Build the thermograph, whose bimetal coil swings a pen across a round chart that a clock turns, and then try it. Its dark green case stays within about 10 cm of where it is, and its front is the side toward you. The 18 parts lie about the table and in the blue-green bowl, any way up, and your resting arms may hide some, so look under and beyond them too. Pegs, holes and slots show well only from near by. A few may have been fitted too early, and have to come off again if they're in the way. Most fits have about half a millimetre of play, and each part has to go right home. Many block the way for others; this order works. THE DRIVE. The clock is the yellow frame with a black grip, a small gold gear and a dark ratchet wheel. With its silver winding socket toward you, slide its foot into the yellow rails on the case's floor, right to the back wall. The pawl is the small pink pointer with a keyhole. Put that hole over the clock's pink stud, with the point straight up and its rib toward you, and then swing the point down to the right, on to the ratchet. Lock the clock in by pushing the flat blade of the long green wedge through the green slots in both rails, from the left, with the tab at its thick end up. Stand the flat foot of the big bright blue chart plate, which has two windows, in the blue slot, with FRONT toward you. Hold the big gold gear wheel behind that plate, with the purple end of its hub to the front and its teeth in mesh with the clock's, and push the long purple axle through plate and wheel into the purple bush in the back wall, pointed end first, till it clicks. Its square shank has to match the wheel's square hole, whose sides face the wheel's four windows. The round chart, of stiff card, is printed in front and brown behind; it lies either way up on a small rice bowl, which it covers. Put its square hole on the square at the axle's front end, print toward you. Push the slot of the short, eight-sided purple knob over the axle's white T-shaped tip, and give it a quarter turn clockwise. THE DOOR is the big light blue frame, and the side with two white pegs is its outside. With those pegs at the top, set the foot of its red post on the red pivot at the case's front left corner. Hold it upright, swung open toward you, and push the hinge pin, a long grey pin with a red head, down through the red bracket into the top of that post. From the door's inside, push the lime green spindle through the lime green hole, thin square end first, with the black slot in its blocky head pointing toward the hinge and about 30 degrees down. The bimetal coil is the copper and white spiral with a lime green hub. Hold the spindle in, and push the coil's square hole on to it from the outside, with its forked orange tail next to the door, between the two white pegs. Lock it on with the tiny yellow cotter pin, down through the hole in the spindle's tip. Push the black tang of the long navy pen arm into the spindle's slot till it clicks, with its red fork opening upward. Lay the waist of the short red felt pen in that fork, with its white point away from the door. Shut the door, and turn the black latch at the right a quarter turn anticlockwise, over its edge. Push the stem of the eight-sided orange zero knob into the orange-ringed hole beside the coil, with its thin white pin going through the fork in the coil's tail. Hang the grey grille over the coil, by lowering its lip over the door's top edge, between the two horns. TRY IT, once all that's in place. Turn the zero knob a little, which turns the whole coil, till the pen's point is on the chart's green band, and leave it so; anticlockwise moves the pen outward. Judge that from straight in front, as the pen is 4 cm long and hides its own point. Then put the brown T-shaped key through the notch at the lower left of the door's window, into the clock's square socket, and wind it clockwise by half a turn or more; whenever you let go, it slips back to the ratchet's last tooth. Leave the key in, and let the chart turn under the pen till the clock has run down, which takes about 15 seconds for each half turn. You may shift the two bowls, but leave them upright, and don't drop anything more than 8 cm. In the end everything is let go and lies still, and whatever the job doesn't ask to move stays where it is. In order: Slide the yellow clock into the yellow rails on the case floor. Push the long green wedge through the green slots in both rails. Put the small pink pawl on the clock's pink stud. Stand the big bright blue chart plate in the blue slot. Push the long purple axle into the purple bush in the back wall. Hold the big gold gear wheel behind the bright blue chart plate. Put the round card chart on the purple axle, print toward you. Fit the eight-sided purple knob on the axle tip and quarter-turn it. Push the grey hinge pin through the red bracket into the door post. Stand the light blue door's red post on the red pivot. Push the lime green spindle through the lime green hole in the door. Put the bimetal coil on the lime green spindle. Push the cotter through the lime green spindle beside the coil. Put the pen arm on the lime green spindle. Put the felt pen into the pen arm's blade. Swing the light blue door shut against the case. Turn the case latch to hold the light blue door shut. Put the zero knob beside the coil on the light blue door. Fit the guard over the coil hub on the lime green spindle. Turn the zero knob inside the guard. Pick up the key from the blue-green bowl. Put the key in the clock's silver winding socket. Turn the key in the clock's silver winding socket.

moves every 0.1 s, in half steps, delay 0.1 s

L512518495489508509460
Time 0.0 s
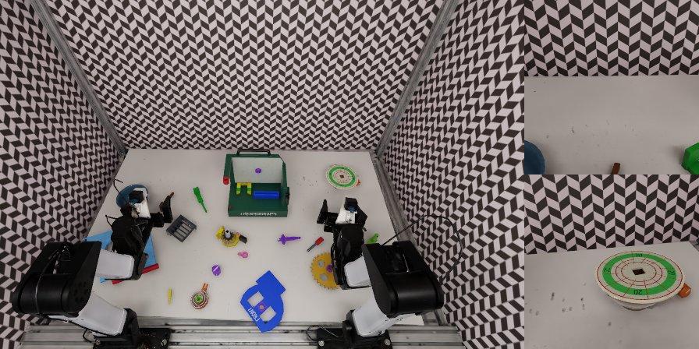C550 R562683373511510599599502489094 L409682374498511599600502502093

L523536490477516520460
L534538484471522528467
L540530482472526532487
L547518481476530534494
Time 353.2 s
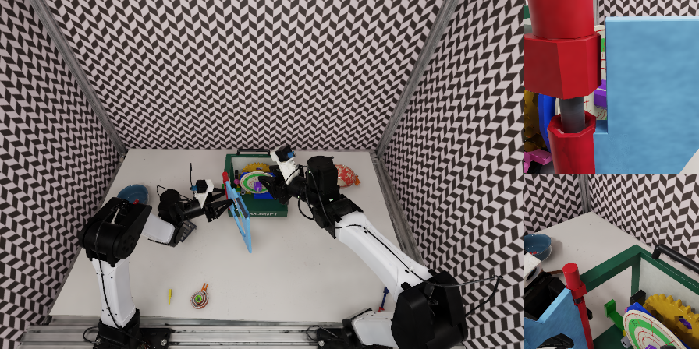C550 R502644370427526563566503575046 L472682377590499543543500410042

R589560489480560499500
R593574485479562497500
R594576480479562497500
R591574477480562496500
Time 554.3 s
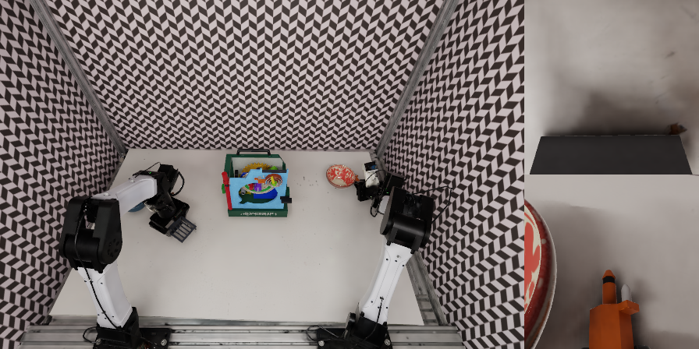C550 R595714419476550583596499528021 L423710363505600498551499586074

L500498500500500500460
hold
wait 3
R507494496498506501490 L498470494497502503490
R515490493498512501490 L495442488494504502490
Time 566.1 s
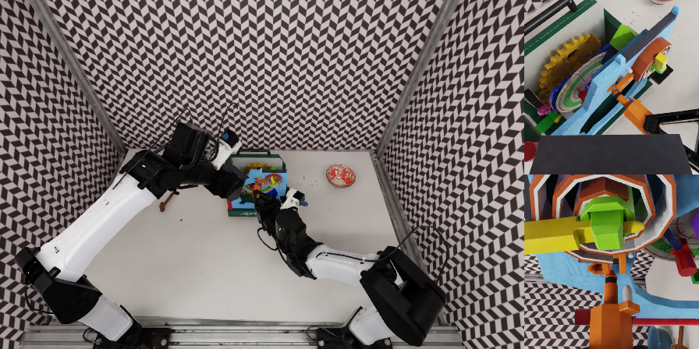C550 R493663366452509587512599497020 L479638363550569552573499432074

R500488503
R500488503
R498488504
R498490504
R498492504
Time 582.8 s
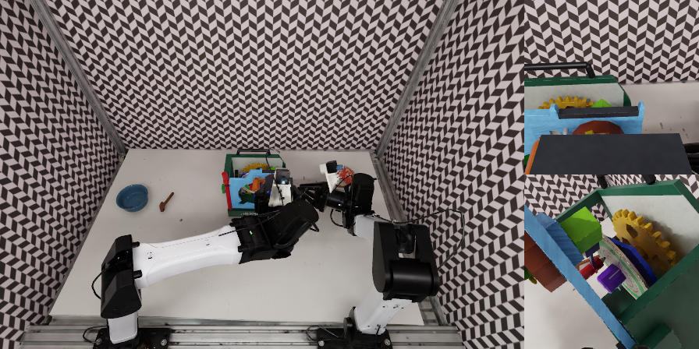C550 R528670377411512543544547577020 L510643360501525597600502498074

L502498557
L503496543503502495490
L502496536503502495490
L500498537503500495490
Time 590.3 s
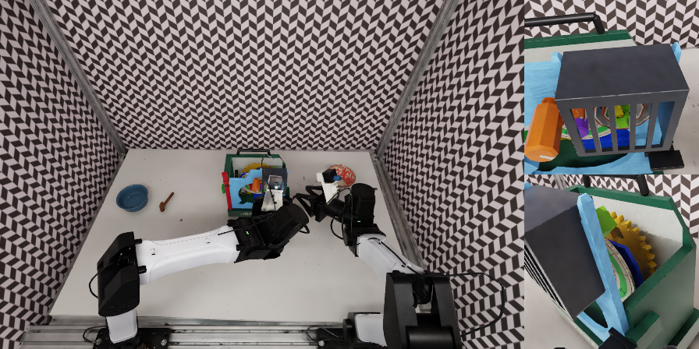C550 R528665370427522565569518571046 L504656359502536593600506495040

R500514482512526471500 L424500476467508499500
R497514484514526470500 L420510484464510502500
R493512482513522473500 L422512486466510500500
R493506485515524471500 L418504491466510498500
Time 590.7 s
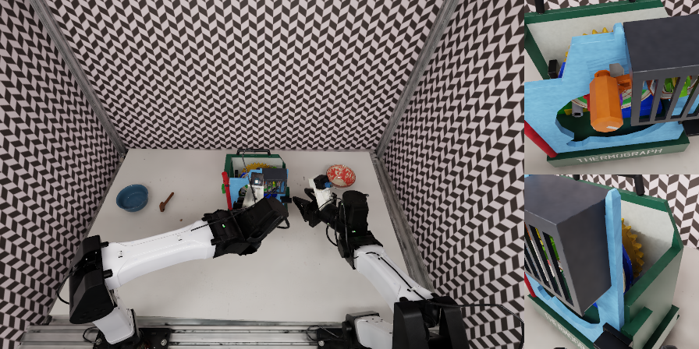C550 R526665367437525574577503564046 L492657357503550587599507492036

R494506487515526471500 L420506493466512498500
R493506485515524474500 L427510495467514499500
R494504487516524473500 L426518498467514502500
R495504488516526473500 L429520501467516502500
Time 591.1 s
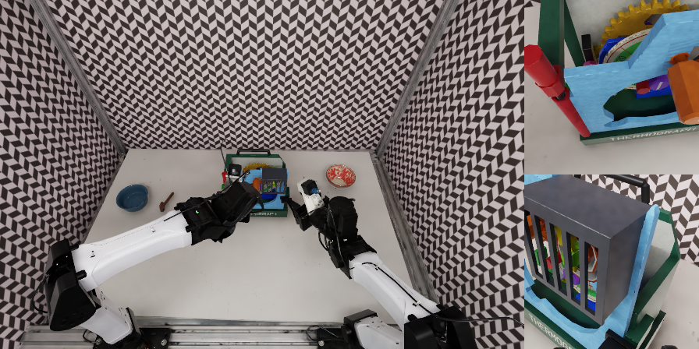C550 R522664365447525581581489557046 L479658360504562578599506490036

R491500487517524474500 L430522502467516502500
R493496485519524473500 L429522503469514501500
R494492487520526475500 L432520504469514501500
R492486488522526476500 L433520502470516499500
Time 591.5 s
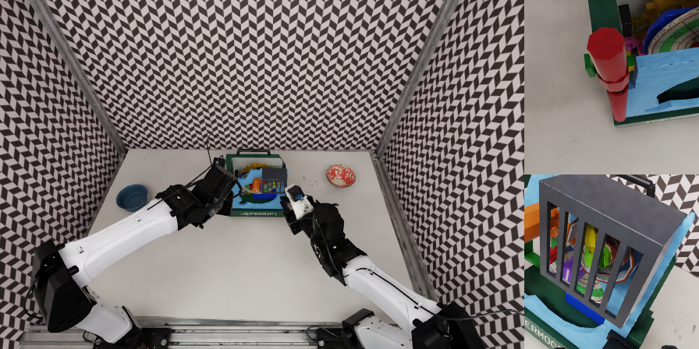C550 R518664363456525586583475550046 L466664364504574568599506488036

R492486488523526478500 L432518504470514499500
R492488491522526476500 L435518504470514499500
R492490491522524476500 L437518504469514501500
R491486489522524476500 L438518508469514501500
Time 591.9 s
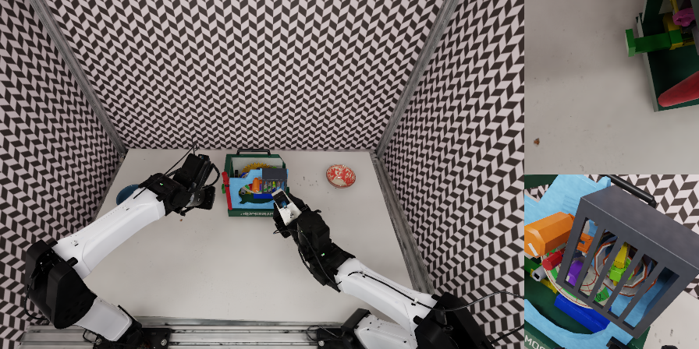C550 R513663361466522592583461540046 L452669368503583556599506486036

R488482489523524478500 L440520513469514501500
R488478489523524480500 L440520510470514499500
R487472491523524480500 L440518510470514499500
R484464490524524482500 L438518508467512499500
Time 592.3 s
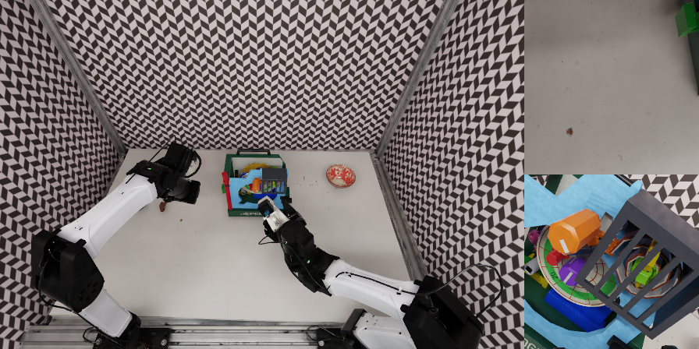C550 R509664359476519595579447531046 L439674372501590543598506483036

R482460489525524483500 L441516509469512498500
R478470487521520484500 L441514514472508498500
R475480487517516486500 L445514519476506497500
R470486486515512487500 L444510527479502497500
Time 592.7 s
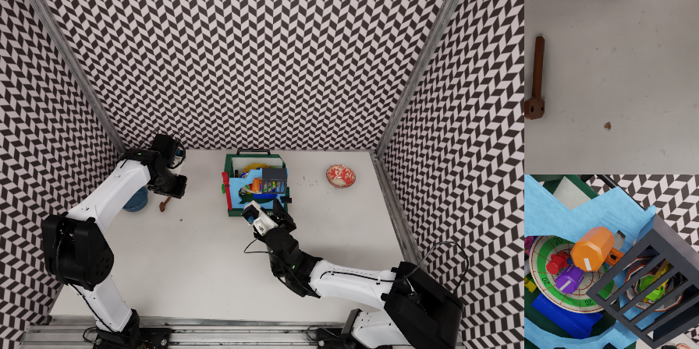C550 R503663357484512598574436520046 L427679377500595530598506482036

R480484489512508492500 L465502514485502495500
R482482489513510491500 L463506509480504496500
R487478491515514490500 L463506503478506496500
R481478490515514490500 L457508508478506496500
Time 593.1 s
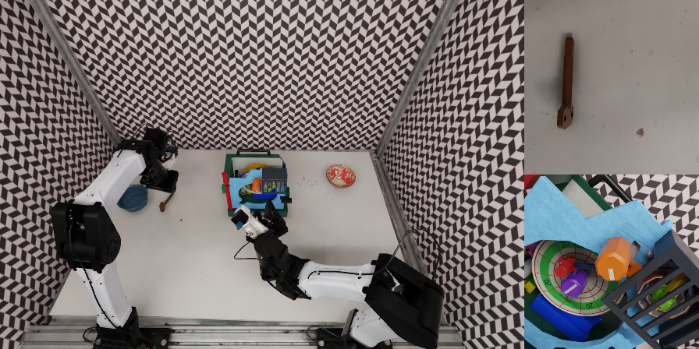C550 R499664356488509599569429514046 L418682383499597522598506482036

R485480489513512491500 L462512501478504496500
R492478491513512494500 L474508494479506494500
R495480491510510496500 L483500493482506494500
R495484491509508498500 L489496494486504493500
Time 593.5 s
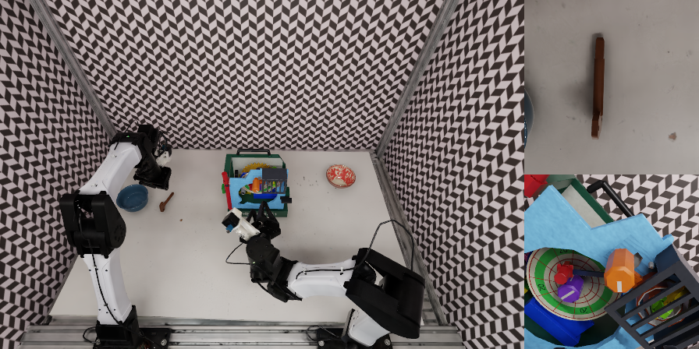C550 R496663355493504600565424507046 L410685386498599514598505481036

R495484491507506499500 L491496492488502495500
R495486491506504498500 L494496490488502495500
R493488492 L495496491489502494500
R492490491 L493496492490502495500
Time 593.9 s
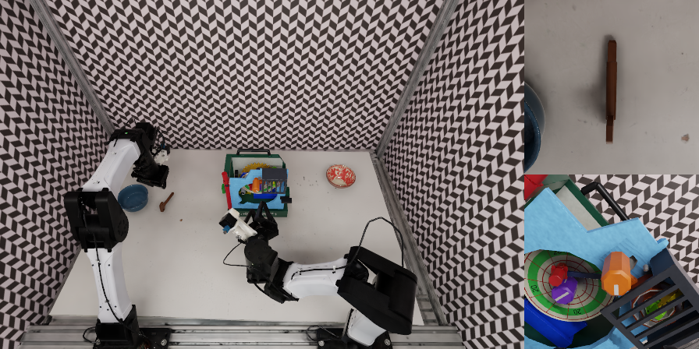C550 R496663355496502600563423504046 L407686388498599511598505479036

R492492491504502499500 L492496491490500495500
R492492491 L496494490492500494500
R493492492 L501494489492500494500
R496490493 L505492488495500494500
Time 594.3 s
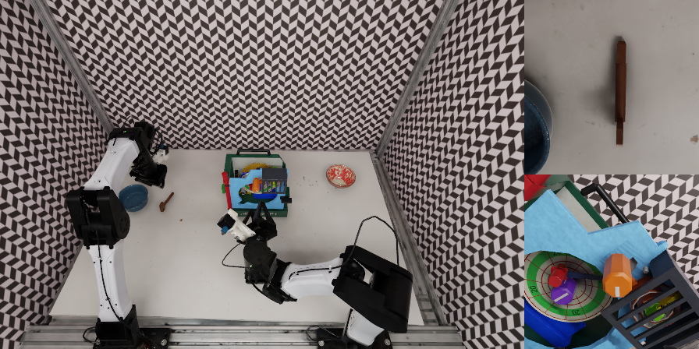C550 R495663354497501600562422502046 L405687389497600509598504478036

R496490493 L507490486495500494500
R496492493 L508490488495498494500
R498494494 L508490488495498494500
R499496496 L506492489496498495500
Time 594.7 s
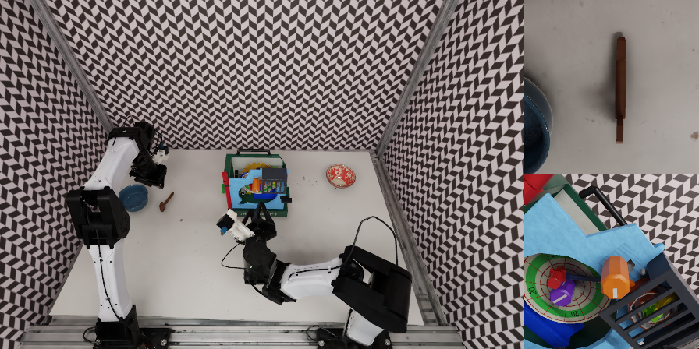C550 R495662354497500600563422502046 L405687389498600508597504478036

L505496493
L503500495
hold
hold
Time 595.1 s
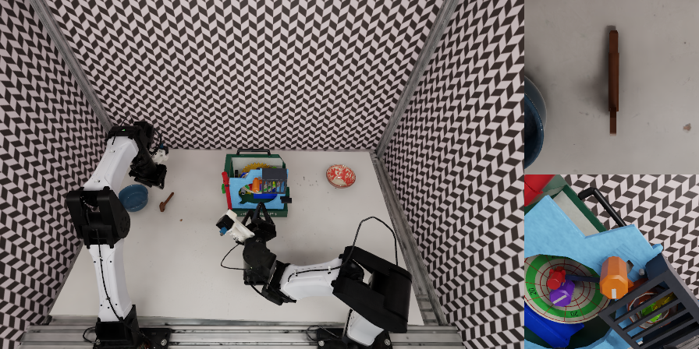C550 R494662353497500600563422501046 L406686387500600506598502478036

hold
hold
R494498524500498500500 L499526517504500499500
R488500547500494500500 L499554530510500499500
R488502545500494497500 L499554527509500498500
